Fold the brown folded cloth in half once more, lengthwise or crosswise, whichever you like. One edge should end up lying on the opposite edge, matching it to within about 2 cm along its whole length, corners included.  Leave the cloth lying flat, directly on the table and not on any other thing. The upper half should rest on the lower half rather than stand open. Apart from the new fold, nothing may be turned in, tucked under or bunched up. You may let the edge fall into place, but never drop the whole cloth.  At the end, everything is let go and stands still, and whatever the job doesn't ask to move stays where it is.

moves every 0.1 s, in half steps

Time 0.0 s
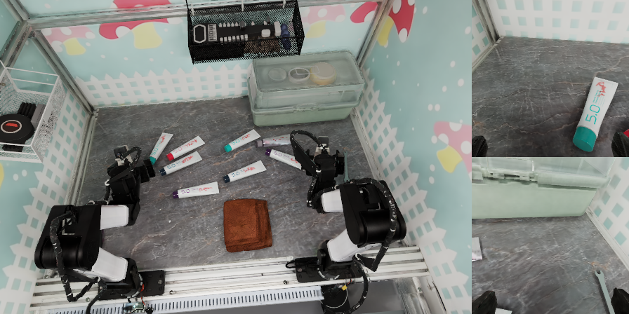C559 R574715385526534590596479481094 L404712377476533591597501525094

L527496484498510506460
L552494470497520512460
L565490461497526516460
L573484459497530520479
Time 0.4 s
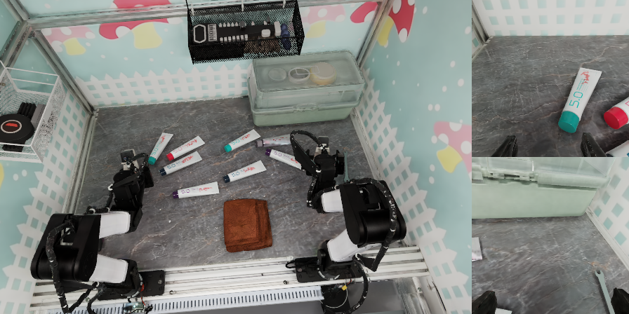C559 R574715385526534590596479481094 L410712373483534593599505516040

L573484459496532522488
L571490459495530520500
L570496455492530521500
L572500451490532521500
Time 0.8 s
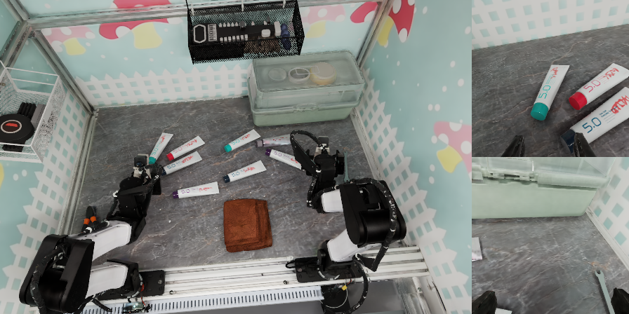C559 R574715385526534590596479481094 L423709366496533594599514499034

L566502453490530521500
L566506451490530523500
L566510449490530525500
L562514448488528523500
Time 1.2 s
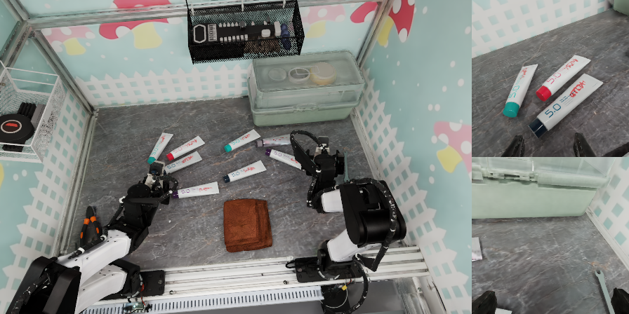C559 R574715385526534590596479481094 L435707359511535593595523481034

L560512446490526525500
L558514446490526525500
L554514448490524525500
L550514448492524525500
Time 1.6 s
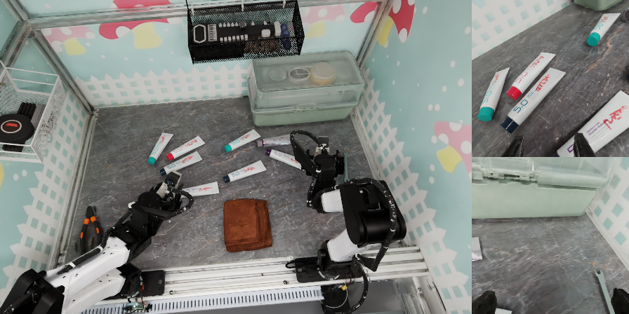C559 R574715385526534590596479481094 L447708350523540589588531464034

L552512446492524525500
L552506450494524524500
L552502450496524522500
L554494452496524522500
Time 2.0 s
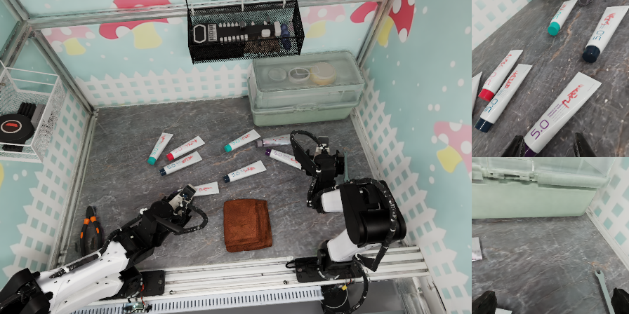C559 R574715385526534590596479481094 L456712340532547582576538448034

L553488456499522518500
L556488454499522518500
L554494452499522518500
L552498452499522520500
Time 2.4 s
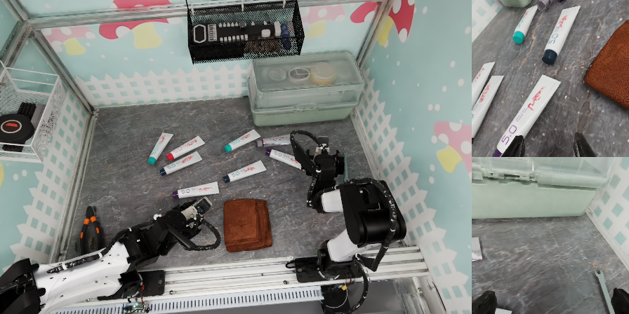C559 R574715385526534590596479481094 L467712331541552575563544435034

L552498452499522520500
L554496450499522518500
L554496450499522516500
L554498448499524516500
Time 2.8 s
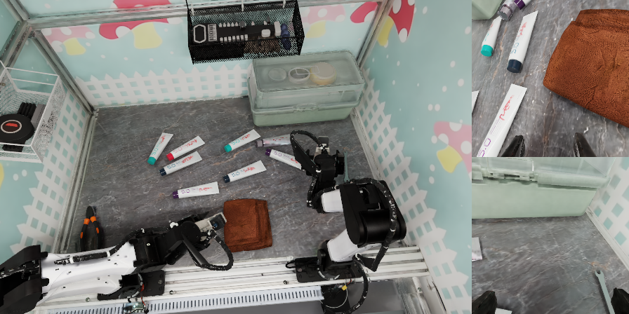C559 R574715385526534590596479481094 L476714321546559566546548425034

L554500446499524516500
L554500446499522516500
L556500444499522514500
L556502446499522514500
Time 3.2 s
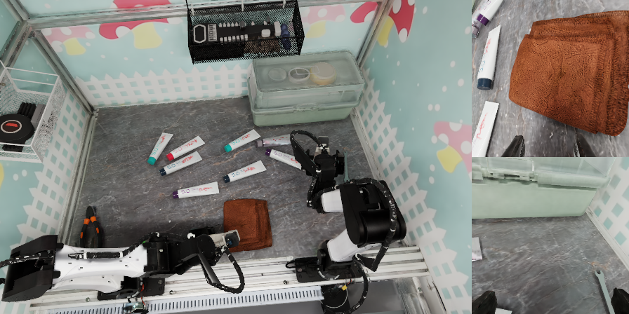C559 R574715385526534590596479481094 L485717311550565557528550418034

L552500450497520512500
L537496467497514508500
L532494470498512506500
L530496470498512506500
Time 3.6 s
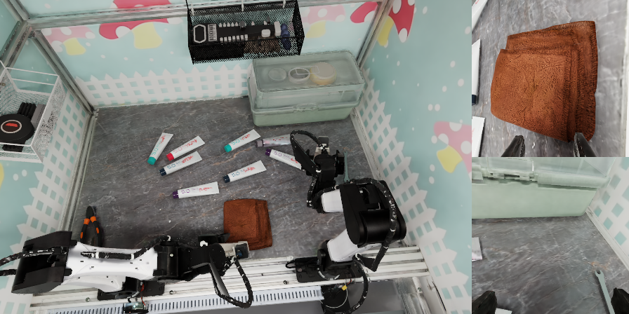C559 R574715385526534590596479481094 L490718305551568552518551416034

L533498466497514508500
L530498470498512506500
L526494476498510504500
L522494480498508504500
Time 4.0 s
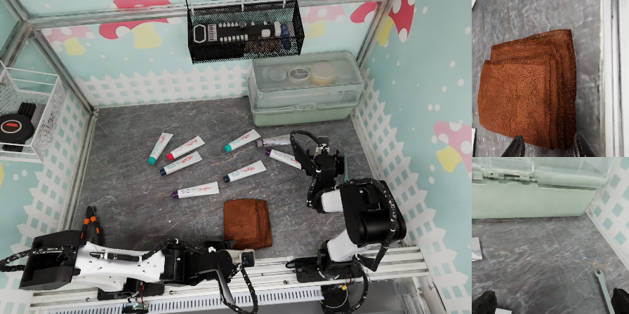C559 R574715385526534590596479481094 L494720301551571549512550414034

L521494482498508504500
L521494482498508502500
L519494481500508504500
L517494483500508502500
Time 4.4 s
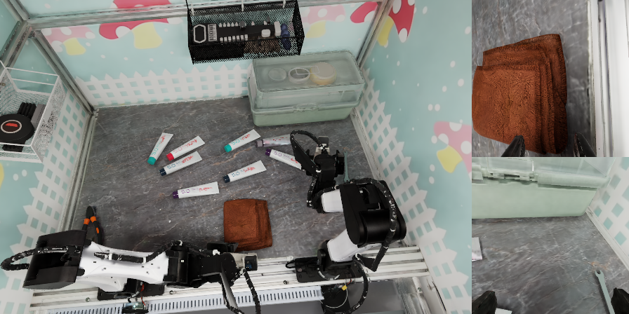C559 R574715385526534590596479481094 L495720299551572546508550414034

L517492489500506502500
L513490493
L512490495
L510488495
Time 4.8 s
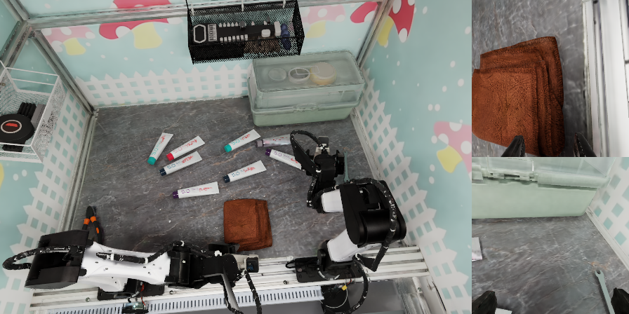C559 R574715385526534590596479481094 L496720298551573546507550414034

L508490495
L508490495
L508492497
L504496498
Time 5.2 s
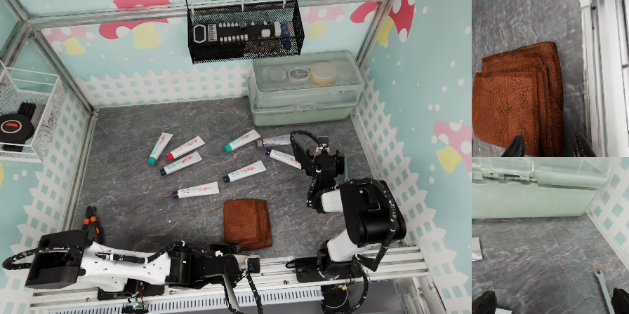C559 R574715385526534590596479481094 L497719298552572545506550413034

hold
hold
hold
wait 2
L512514507510500499500
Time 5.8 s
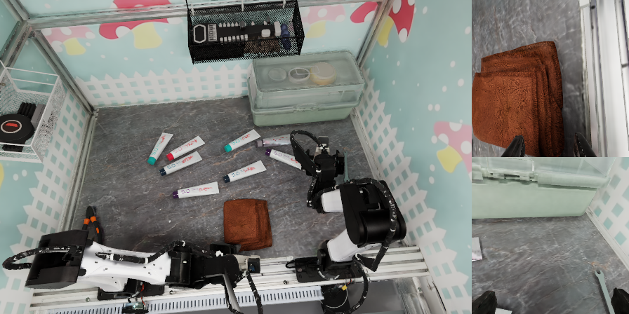C559 R574715385526534590596479481094 L497719298552573545505550413034

L523530514520500499500
L531538520526500500500
L526534526528498498500
L522522526527496494500
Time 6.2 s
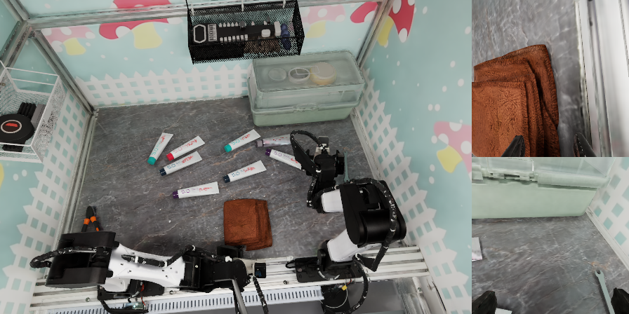C559 R574715385526534590596479481094 L501726299550570551501558419034

L514508521521496493500
L511506519519496493500
L507506519516496495500
L505512516516496497500
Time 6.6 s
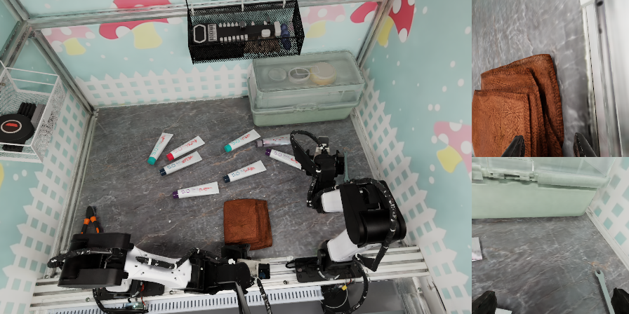C559 R574715385526534590596479481094 L504728300551565556502564423034

L501514516516496497500
L503512516514496497500
L501512516514496497500
L499510514512496497500
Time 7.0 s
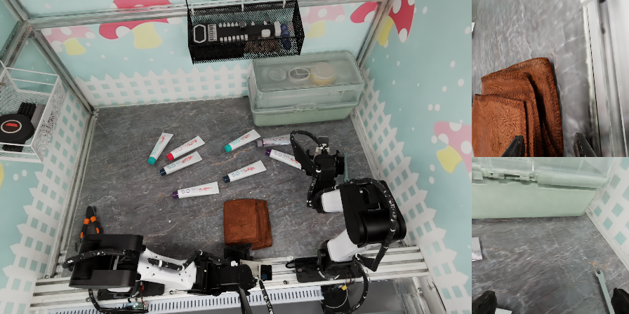C559 R574715385526534590596479481094 L506730302551562559502568426034

L495506512510496499500
L493502510508496499500
L491502509506496498500
L489502509504496498500
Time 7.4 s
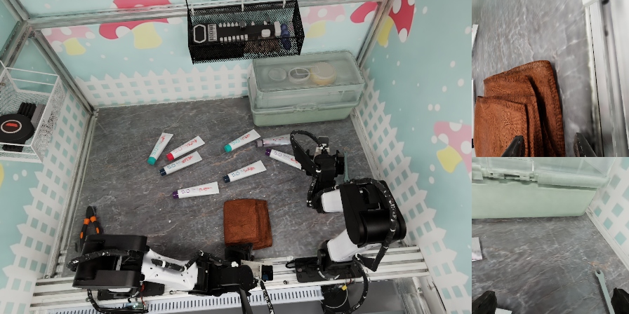C559 R574715385526534590596479481094 L507730302552561560503569428034

L489504509504496498500
L489504507
L492504505
L496502504
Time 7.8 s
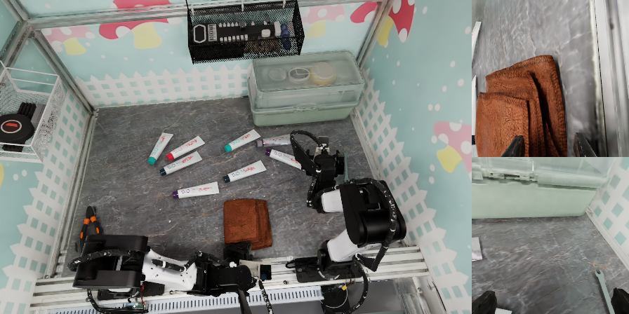C559 R574715385526534590596479481094 L506731303551559562504570429034

hold
hold
hold
L500502500500500502495
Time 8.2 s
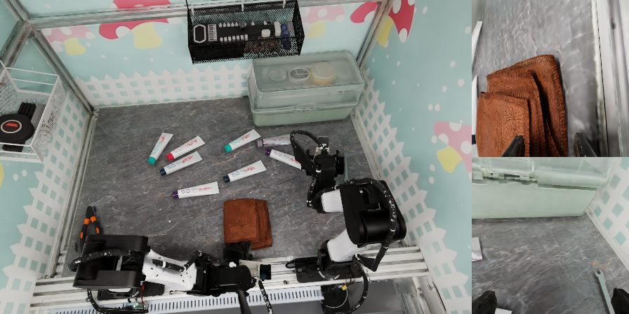C559 R574715385526534590596479481094 L505731303551559562504571429033

L500502500500500502495
L500500500500500502492
L500500500500500500492
L500500500500500500492
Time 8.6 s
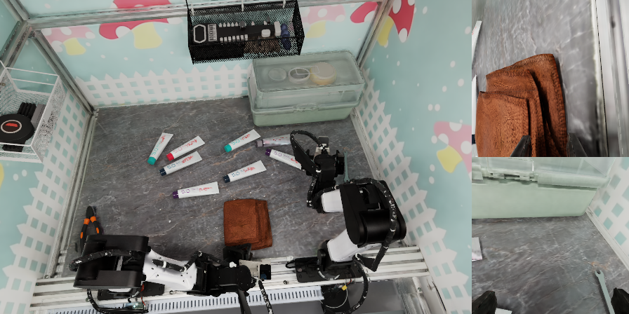C559 R574715385526534590596479481094 L505731303551559562504571429022

L500500500500500500492
L500500500500500500492
L500500498500500500492
L500500498498500500493
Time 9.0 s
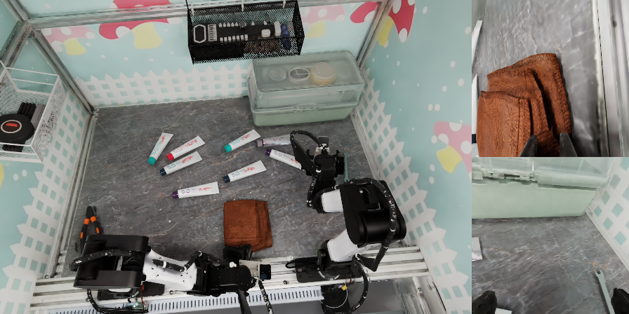C559 R574715385526534590596479481094 L505731303551559562504571430011

L500500500498500500495
L500500498498500500495
L500500498498500500495
L500500498498500500495
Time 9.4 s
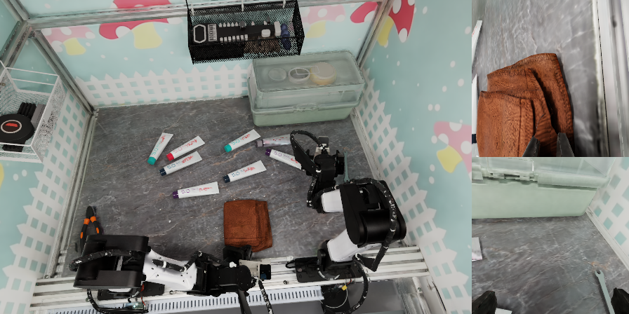C559 R574715385526534590596479481094 L505731303551559562504571430009

L500500500498500500506
hold
hold
hold
L502480500482500499500
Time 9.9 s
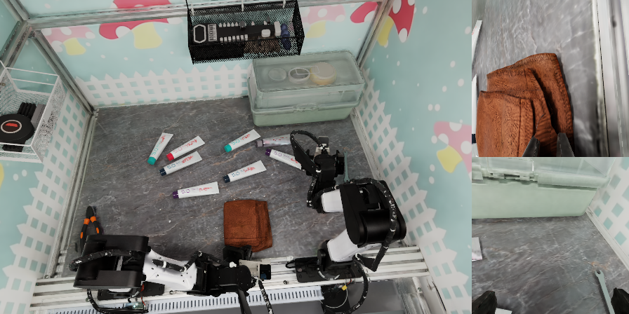C559 R574715385526534590596479481094 L505731303551560562504570429009

L500460504466502497500
L499440514454500497500
L500434522448500494500
L500444528446502496500
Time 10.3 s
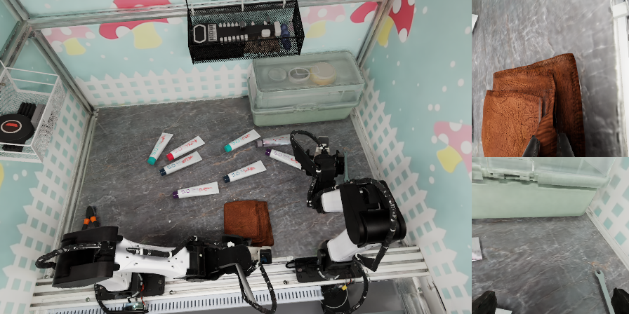C559 R574715385526534590596479481094 L505721307552570550508554416009

L496456528444506498500
L496464532442508498500
L495464536442508496500
L497468540442510496500
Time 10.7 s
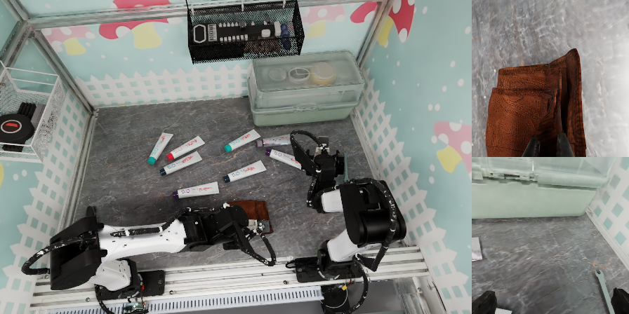C559 R574715385526534590596479481094 L504715317552580530513528405009

L497474540442512494500
L499488542442514496500
L501496542440516494500
L503502542442516492500
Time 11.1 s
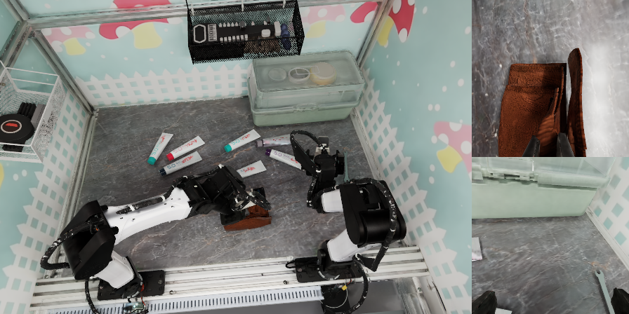C559 R574715385526534590596479481094 L503712329553584508515499401009

L503504540443516490500
L503512536443516488500
L501516534443514488500
L500522530443514488500
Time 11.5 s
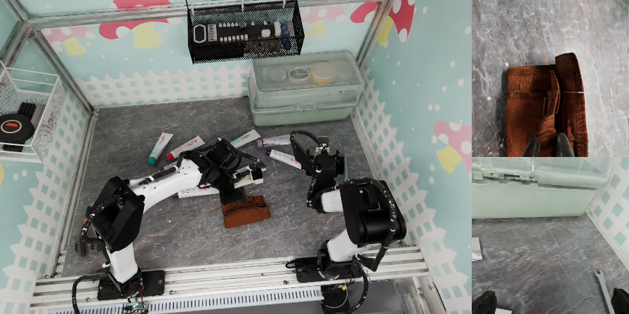C559 R574715385526534590596479481094 L503716339556581484514471405009

L500524524445512486500
L502514506459512487500
L500514498461510487500
L502512494463510487500
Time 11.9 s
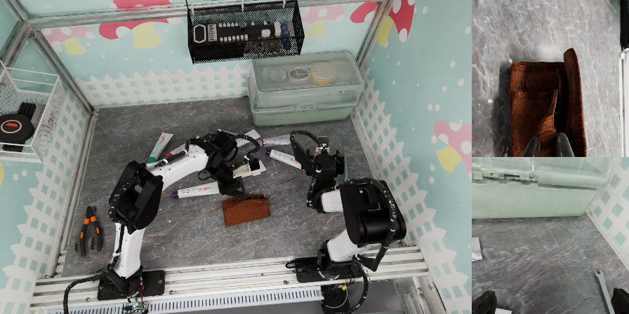C559 R574715385526534590596479481094 L502720344558574466512451413009

L504516502465508487500
L500514500473506490500
L498512494475504490500
L501506490477504490500
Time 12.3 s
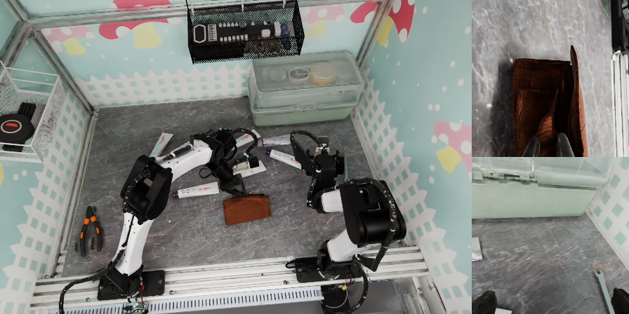C559 R574715385526534590596479481094 L503723345559568457510441420009

L500510494477504490500
L500514496477504492500
L500516496477504492500
L500514494477502492500
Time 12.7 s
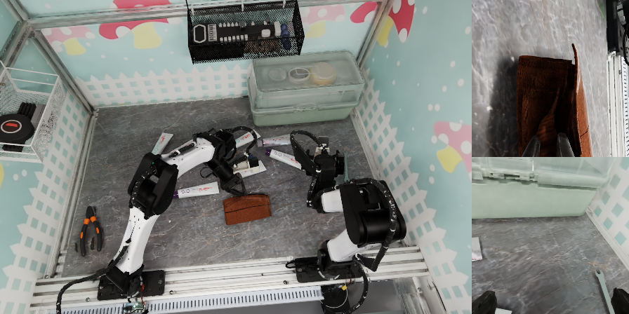C559 R574715385526534590596479481094 L503726346559564451509434426009

L498506494482502493500
L499500492486502493500
L498496494490502493500
L500498494492502493500
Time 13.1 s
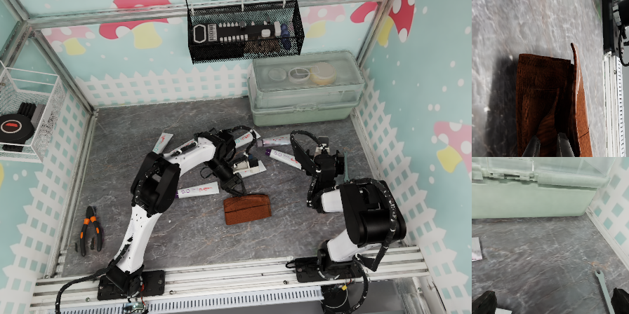C559 R574715385526534590596479481094 L503726346560561448508431428009

L498500496492502493500
L498502496492500493500
L498502496494500496500
L498500496
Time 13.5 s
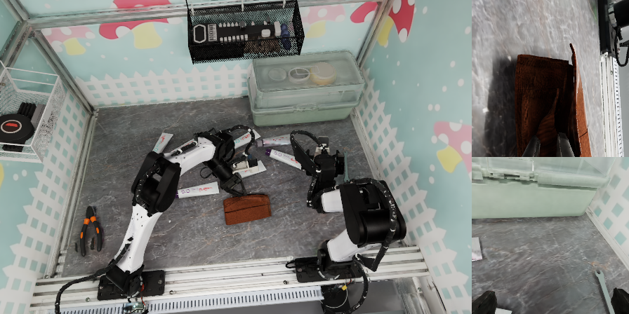C559 R574715385526534590596479481094 L503726346561559447507429430009

L500500496
L500502496
L500504498
L498504498
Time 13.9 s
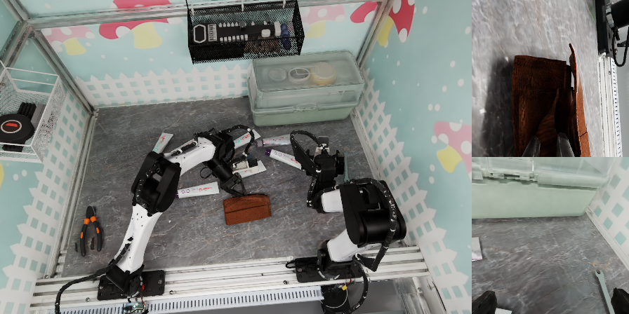C559 R574715385526534590596479481094 L503726345561558446506429430009

hold
hold
L495494512500500500514
L490486523500500500511
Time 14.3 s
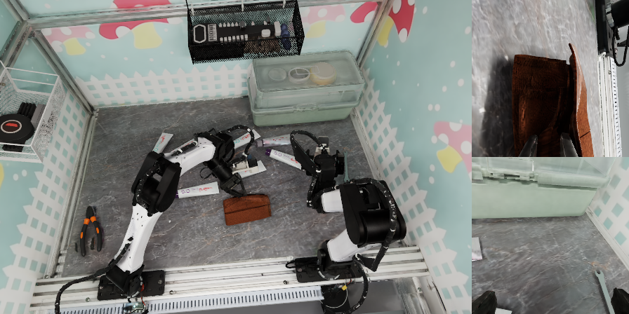C559 R574715385526534590596479481094 L502726345561558446506428431017

L485466537512500501506
L481448545526500502500
L478426532540502505500
L476404522554502506500
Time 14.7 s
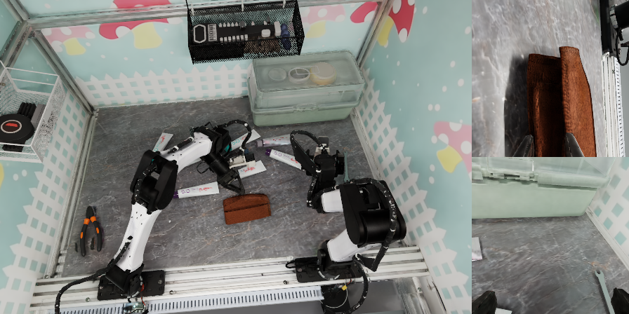C559 R574715385526534590596479481094 L500723350561562450508433427020

L477380510564502505500
L480374505568502505500
L487416509552500504500
L497460512534500505500
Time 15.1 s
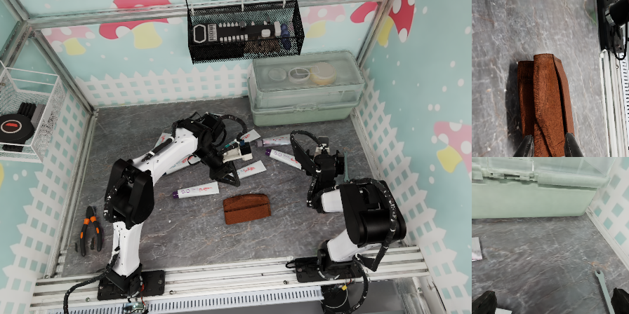C559 R574715385526534590596479481094 L496705350561572466506454412020

L501494512518498507500
L499504512512498507500
L501500510512498505500
L503498510510498505500
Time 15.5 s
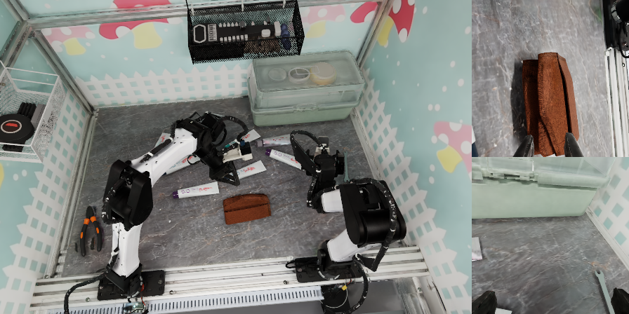C559 R574715385526534590596479481094 L496706350559574469507457410020

L504496506508498503500
L504492504506498500500
L502490504
L500490502
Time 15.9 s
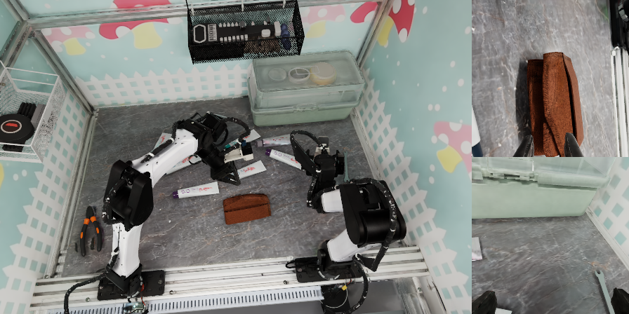C559 R574715385526534590596479481094 L496707351558576471509459409020

L500488500
L500488498
L500490498
L500494498
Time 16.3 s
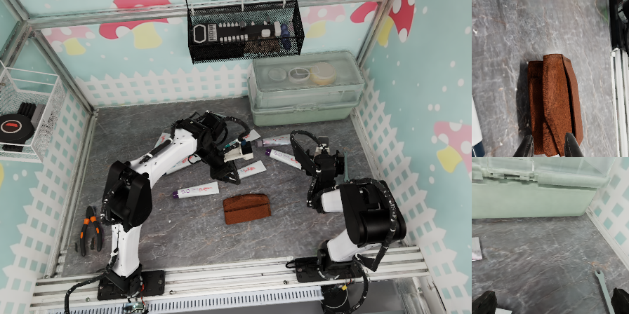C559 R574715385526534590596479481094 L496705351559576472508460409020

hold
hold
hold
hold
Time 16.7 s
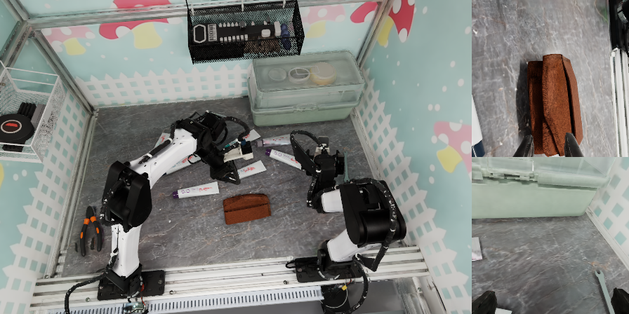C559 R574715385526534590596479481094 L496705351559576472508460409020

hold
hold
hold
hold
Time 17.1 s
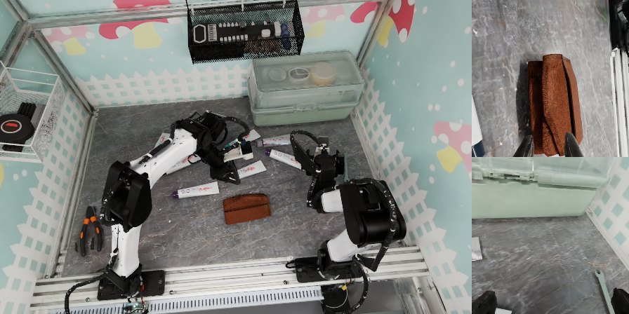C559 R574715385526534590596479481094 L496705351559576472508460409020

hold
hold
hold
hold
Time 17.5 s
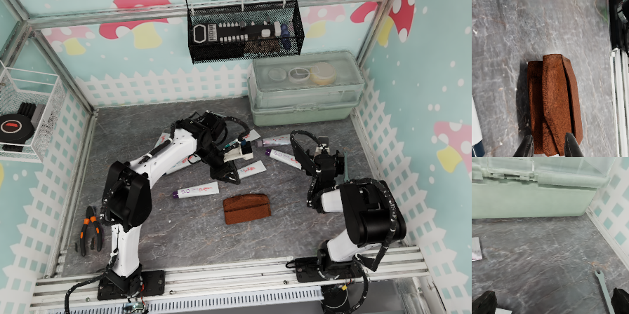C559 R574715385526534590596479481094 L496705351559576472508460409020

done
